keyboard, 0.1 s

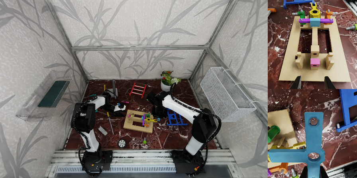R 176 765 352, 11 99 -5, 94 -12 -33, 15. L -91 800 404, 82 55 -13, -16 1 -99, 33. Camera 888, -1 77 64, 100 1 0

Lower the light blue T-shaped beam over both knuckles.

R> a14 f7 s4 q2 x15
